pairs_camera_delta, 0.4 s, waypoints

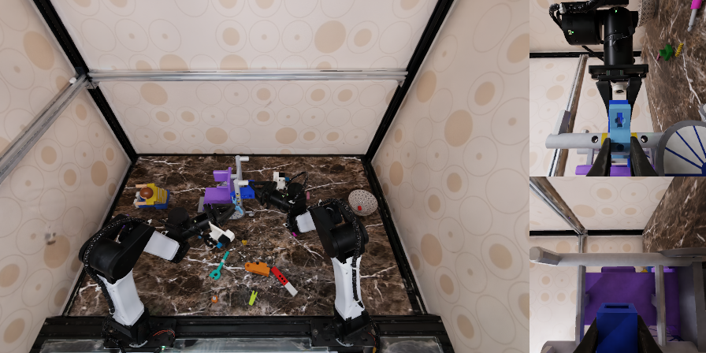R -47 38 924, -87 -39 31, -1 64 77, 30. L -115 111 864, 86 -39 33, -2 63 78, 17. Camera 888, 1 -64 -77

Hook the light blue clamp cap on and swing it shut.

R: position x=+0 y=+0 z=+1 rotation rx=-0.1 ry=+0.1 rz=+0.1 grip=-6 | L: position x=-2 y=-6 z=+2 rotation rx=-0.3 ry=+1.4 rz=+1.5 grip=-5
